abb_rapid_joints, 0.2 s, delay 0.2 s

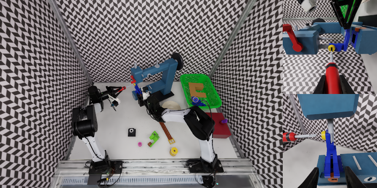R joints 47 117 71 39 20 5, 443 82 190, 88 45 -14, 44 -89 -4, 49. L joints 11 109 59 51 74 90, 455 228 227, 46 -89 1, 1 0 -100, 21. Camera -120 72 884, 63 1 -78, -1 -100 -2
T_ROB_R: MoveAbsJ [46.9,117.4,71.1,38.9,19.7,5.1], vmax, fine, tool0;
T_ROB_R: g_MoveTo 49.5;
T_ROB_L: MoveAbsJ [10.8,109.0,59.2,51.1,73.7,90.1], vmax, fine, tool0;
T_ROB_L: g_MoveTo 21.4;

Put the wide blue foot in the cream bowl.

T_ROB_R: MoveAbsJ [46.7,119.3,72.7,39.1,20.0,5.1], vmax, fine, tool0;
T_ROB_R: g_MoveTo 48.4;
T_ROB_L: g_MoveTo 0.0;
